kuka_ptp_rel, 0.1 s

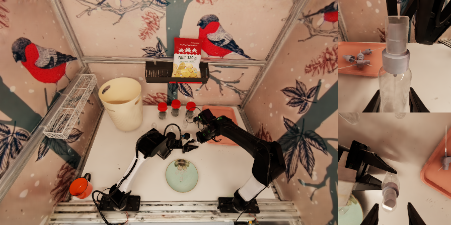R joints 29 96 76 -53 1 -1, 323 -131 139, 25 12 -96, 49 -87 1, 39. L joints -37 143 64 77 49 4, 336 -113 50, 7 -100 -5, -100 -7 -2, 35. Camera -153 78 916, 66 -1 -75, 1 -100 3

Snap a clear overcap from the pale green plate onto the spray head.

R: PTP_REL {A1 -0.08, A2 -0.01, A3 -0.01, A4 -0.10, A5 -0.16, A6 0.04}
R: GRIP(40.0)
L: PTP_REL {A1 -0.05, A2 0.05, A3 -0.01, A4 0.10, A5 0.01, A6 -0.01}
L: GRIP(13.6)
